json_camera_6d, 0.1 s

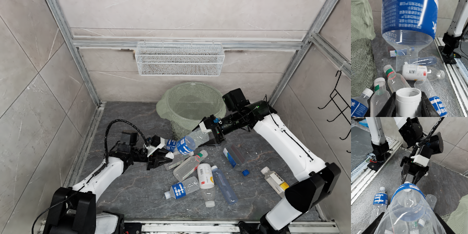R 87 78 672, -86 43 27, -31 -87 39, 61. L -29 168 755, 96 12 24, 9 70 -71, 29. Camera 874, 1 -65 -76
{"right": {"position": [0.087, 0.078, 0.672], "rotation": [-0.402, -0.251, -0.880, -0.310, -0.867, 0.389], "gripper": 0.061}, "left": {"position": [-0.029, 0.168, 0.755], "rotation": [0.252, -0.703, -0.665, 0.091, 0.702, -0.707], "gripper": 0.029}}

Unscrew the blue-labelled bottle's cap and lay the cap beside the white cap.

{"right": {"position": [0.098, 0.075, 0.662], "rotation": [-0.460, -0.341, -0.820, -0.215, -0.853, 0.476], "gripper": 0.021}, "left": {"position": [-0.032, 0.190, 0.771], "rotation": [0.343, -0.664, -0.665, 0.052, 0.720, -0.692], "gripper": 0.000}}
